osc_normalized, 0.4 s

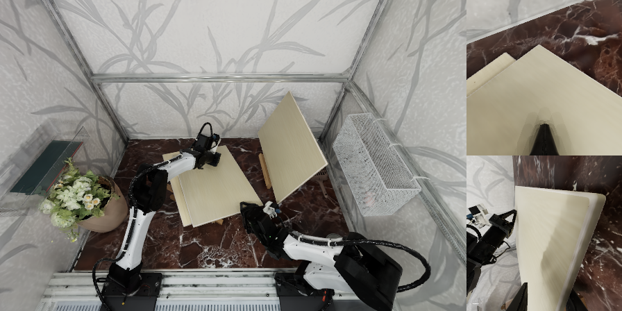R 254 -95 102, 78 38 -49, -46 -17 -87, 36. L 560 38 57, 61 -29 -74, -43 -90 0, 0. Camera -119 -57 880, 64 0 -77, 0 -100 0

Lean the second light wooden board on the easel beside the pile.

[0.071, 0.030, -0.020, -0.014, 0.004, -0.005, 0.22, -0.001, -0.006, 0.000, 0.000, 0.000, 0.000, 1.00]
